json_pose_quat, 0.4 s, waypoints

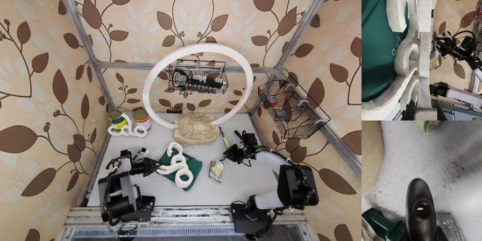R 296 -200 75, 31 49 -82, -54 -61 -57, 25. L 171 198 125, 35 -90 -27, 10 -25 96, 17. Camera -176 90 909, 66 1 -75, 7 -100 4
{"right": {"position": [0.296, -0.200, 0.075], "rotation": [0.296, -0.895, 0.326, -0.066], "gripper": 0.025}, "left": {"position": [0.171, 0.198, 0.125], "rotation": [0.596, 0.781, 0.150, 0.110], "gripper": 0.017}}

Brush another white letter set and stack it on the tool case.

{"right": {"position": [0.292, -0.200, 0.074], "rotation": [0.296, -0.896, 0.325, -0.059], "gripper": 0.015}, "left": {"position": [0.171, 0.198, 0.124], "rotation": [0.597, 0.781, 0.150, 0.110], "gripper": 0.000}}
